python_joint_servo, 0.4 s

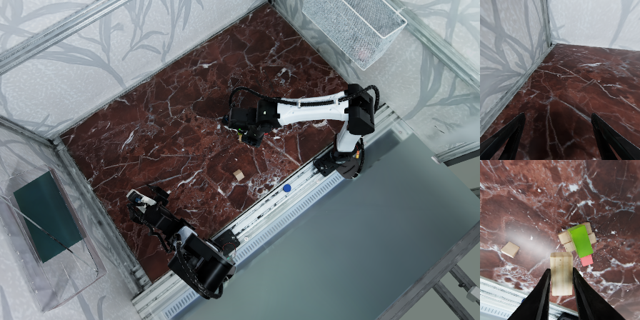R joints 48 99 78 -59 5 14, 247 -50 108, 18 8 -98, 55 -84 3, 28. L joints 17 77 7 47 0 0, 312 395 70, 88 26 -40, 29 -96 0, 92. Camera -10 188 1064, 21 -16 -96, -60 -80 0
right.servo_j([0.843, 1.726, 1.363, -1.028, 0.080, 0.250])
right.gripper.move(0.028)
left.servo_j([0.297, 1.343, 0.123, 0.824, -0.006, 0.004])
left.gripper.move(0.092)

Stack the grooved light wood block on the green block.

right.servo_j([0.688, 1.762, 1.395, -0.955, -0.025, -0.137])
right.gripper.move(0.017)
